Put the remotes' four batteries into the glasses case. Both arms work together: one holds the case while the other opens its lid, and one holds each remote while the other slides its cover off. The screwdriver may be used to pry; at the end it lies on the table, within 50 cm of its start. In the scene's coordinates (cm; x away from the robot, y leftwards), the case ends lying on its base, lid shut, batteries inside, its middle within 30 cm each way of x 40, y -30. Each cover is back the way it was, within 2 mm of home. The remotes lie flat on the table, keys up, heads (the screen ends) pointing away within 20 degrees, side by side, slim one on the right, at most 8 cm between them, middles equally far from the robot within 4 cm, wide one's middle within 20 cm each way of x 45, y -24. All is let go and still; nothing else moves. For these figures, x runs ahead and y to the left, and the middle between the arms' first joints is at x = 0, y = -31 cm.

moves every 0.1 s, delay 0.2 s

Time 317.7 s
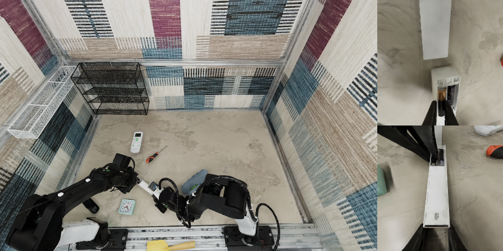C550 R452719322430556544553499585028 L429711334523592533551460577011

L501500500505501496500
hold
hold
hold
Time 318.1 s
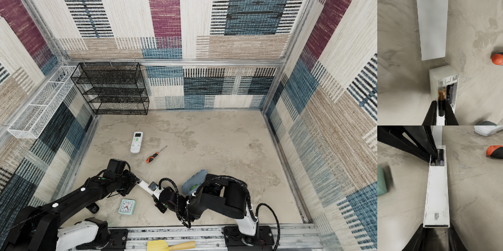C550 R452719322430556544553499585028 L429711334527588539548452573011

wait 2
L501499500
L501499500501501500514
L500499500501501500505
hold
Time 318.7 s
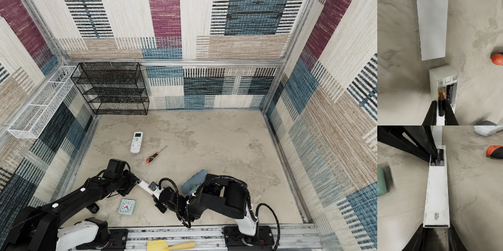C550 R452719322430556544553499585028 L429711334528588539548452573014

L502496503502501499495
L501497501
L501497501
L501497501
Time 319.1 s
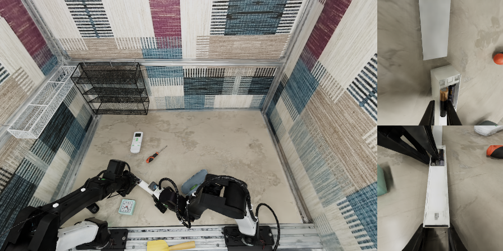C550 R452719322430556544553499585028 L429712334528588539548452573015

L500498501497500502500
L500498501493500505500
L500498501490500507500
L499499500489500509500
L498498500489500509500
L498498500488499509500
L498498499488499509500
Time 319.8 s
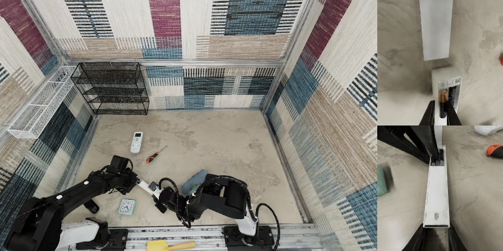C550 R452719322430556544553500585028 L429712334522594527552465578015

L498499499488499510500
L498498499488499510500
L498499499487499510500
L498498499488499510500
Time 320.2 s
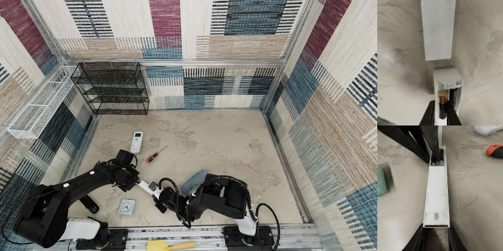C550 R452719322430556544553500585028 L429712335514598515555480581015

L498498499488499510500
L498498499488499510500
L498499499488498510500
L498499499488498510500
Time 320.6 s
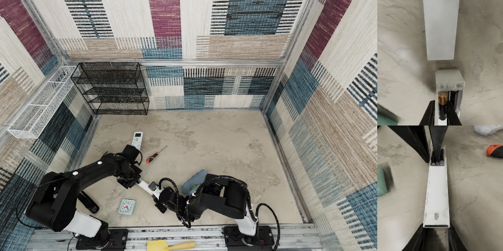C550 R452719322430556544553500585028 L430712335505600502556495582015

L499499499488499510500
L499499500492499508500
L499499501496499505500
L499500501499499503500
